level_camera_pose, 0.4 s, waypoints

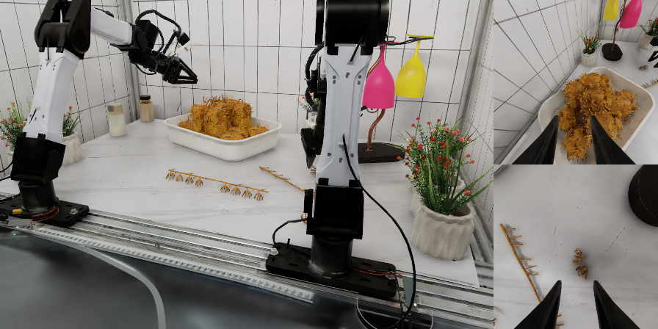R 178 338 853, -4 92 40, 99 -1 12, 43. L -170 177 1171, 86 45 22, 19 12 -97, 42. Camera 385, 0 37 93, 100 1 0
R545584463496592540599499512043 L457544543586545522519512403042

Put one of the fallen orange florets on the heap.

R546592467497593536600500509043
